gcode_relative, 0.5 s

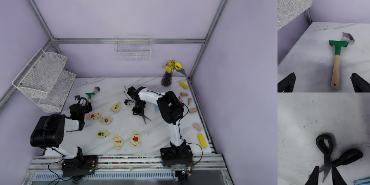R 300 -92 48, 0 0 -100, 86 -50 0, 22. L 390 335 89, 90 20 -38, 17 -98 -10, 94. Camera -179 -38 904, 62 -6 -79, -10 -100 0

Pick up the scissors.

T1 G91 G1 X-1.1 Y0.5 Z-14.6 A-0.1 B-0.1 C-0.4 S20.5
